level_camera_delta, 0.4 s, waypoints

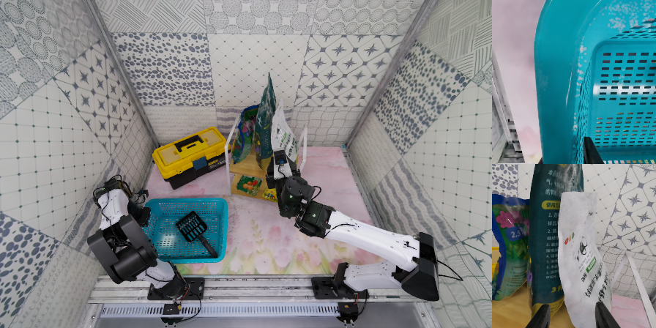R 118 500 431, -5 1 100, 97 -23 5, 37. L -405 789 324, 0 100 1, 100 0 2, 22. Camera 878, 1 77 63, 100 -2 0

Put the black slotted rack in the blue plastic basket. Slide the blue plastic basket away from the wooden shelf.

R508487502503504504500 L490492521516502505498
